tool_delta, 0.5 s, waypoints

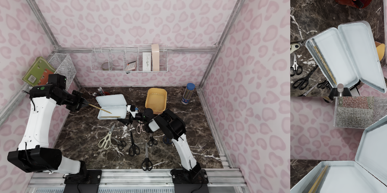R -167 711 450, -98 -18 11, 12 -8 99, 86. L -339 581 433, 34 85 41, 35 -52 78, 5. Camera 885, -1 77 64, 100 1 0

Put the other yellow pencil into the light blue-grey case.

R500501500500500500486 L491439559520484460495
